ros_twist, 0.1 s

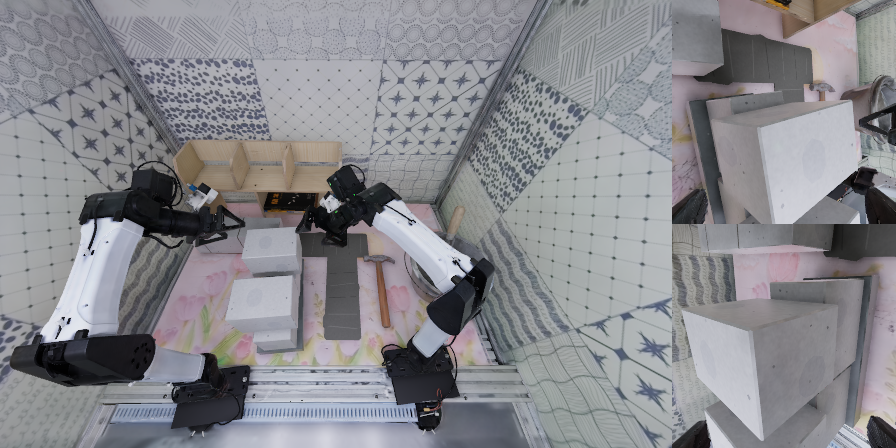R 297 -12 295, 11 70 -71, -4 -71 -70, 87. L 313 205 330, 30 -65 -70, -16 -75 64, 88. Camera -75 -44 804, 63 -6 -78, -10 -100 0

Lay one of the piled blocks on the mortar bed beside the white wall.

right_twist: {linear: {x: 0.012, y: 0.025, z: -0.019}, angular: {x: 0.04, y: 0.04, z: 0.05}}
right_gripper: {position: 0.088}
left_twist: {linear: {x: -0.012, y: -0.031, z: -0.009}, angular: {x: 0.02, y: 0.14, z: 0.00}}
left_gripper: {position: 0.088}
